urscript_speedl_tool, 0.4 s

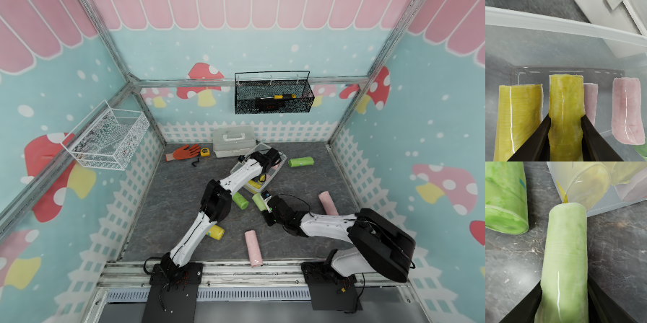R 119 781 311, -34 78 54, 85 0 53, 46. L 60 736 506, -17 87 45, 60 -27 75, 36. Camera 797, 0 78 62, 100 0 0

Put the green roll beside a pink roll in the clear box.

speedl(in_tool([0.002, -0.004, -0.016, 0.00, 0.00, -0.01]), a=5) # right
rq_move(190) # right
speedl(in_tool([-0.006, 0.005, 0.008, -0.02, 0.01, -0.01]), a=5) # left
rq_move(100) # left
